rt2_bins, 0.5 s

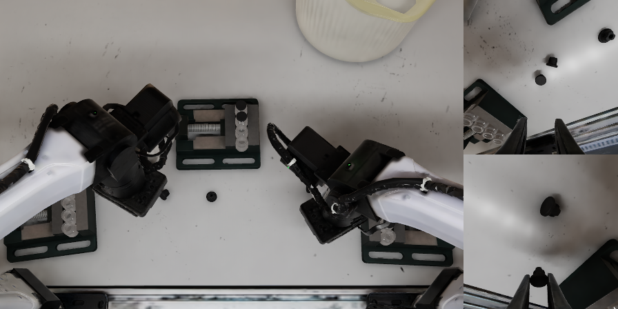R 146 -150 43, 0 -1 -100, 49 -87 1, 17. L 175 157 97, 0 1 -100, -51 -86 -1, 28. Camera -34 3 878, 33 1 -94, 0 -100 -1

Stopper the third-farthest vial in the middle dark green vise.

0 165 162 146 129 129 122 255 128 129 89 129 129 126 178
